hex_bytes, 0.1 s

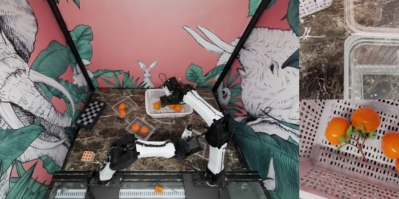R 129 682 549, -19 89 42, 94 4 33, 81. L 224 756 321, 32 67 67, 90 0 -43, 9. Camera 882, 1 77 64, 100 -1 0

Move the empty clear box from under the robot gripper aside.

7E28027C98067F27D427385982889F7937E9850FFF
